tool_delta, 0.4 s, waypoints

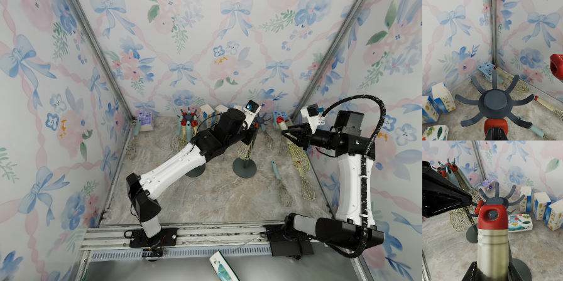R 298 501 426, -79 31 53, 60 21 77, 26. L 174 502 459, 68 30 67, 70 -1 -71, 6. Camera 913, 2 80 60, 100 -3 0

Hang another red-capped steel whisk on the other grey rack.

R504495503500502498474 L500500500500500500494
